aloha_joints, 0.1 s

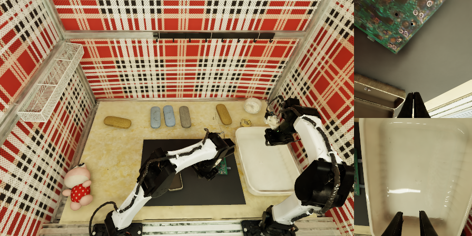R joints -12 92 86 -74 -2 -17, 314 -361 174, 16 2 -99, 9 -100 0, 20. L joints -60 131 116 -85 -2 -8, 207 -43 73, -8 16 -98, -79 -61 -4, 4. Camera -128 80 895, 64 -3 -77, -2 -100 1
[-1.044, 2.291, 2.020, -1.476, -0.029, -0.144, 0.04, -0.218, 1.612, 1.493, -1.299, -0.043, -0.305, 0.21]

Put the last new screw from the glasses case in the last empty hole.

[-1.058, 2.373, 2.195, -1.573, 0.044, -0.437, 0.00, -0.218, 1.612, 1.493, -1.299, -0.043, -0.305, 0.22]
